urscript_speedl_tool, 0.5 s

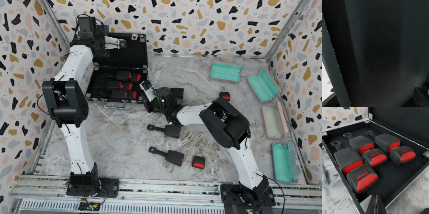R -83 765 514, -69 35 63, 68 0 74, 0. L -254 613 726, 9 57 82, -7 82 -57, 89. Camera 823, 0 86 51, 100 0 0

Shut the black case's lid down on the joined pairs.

speedl(in_tool([-0.040, 0.009, -0.003, -0.03, -0.12, 0.01]), a=5) # right
rq_move(255) # right
speedl(in_tool([0.000, 0.030, -0.023, -0.10, -0.01, -0.01]), a=5) # left
rq_move(1) # left
